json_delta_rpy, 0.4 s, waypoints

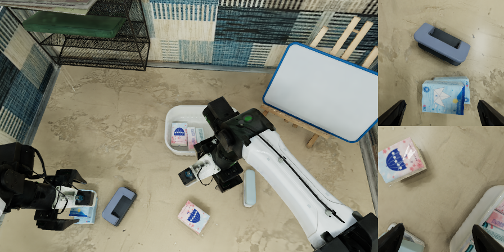R 314 -42 114, -16 27 -95, 83 56 2, 90. L 214 303 97, 7 -37 -93, -100 -2 -7, 91. Camera 145 -3 762, 42 4 -91, 8 -100 -1

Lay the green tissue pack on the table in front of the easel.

{"right": {"position": {"x": 130.0, "y": -47.2, "z": -8.9}, "rotation": {"roll": -2.2, "pitch": -3.6, "yaw": -27.6}, "grip": 0.94}, "left": {"position": {"x": -0.1, "y": 0.0, "z": -0.2}, "grip": 0.98}}
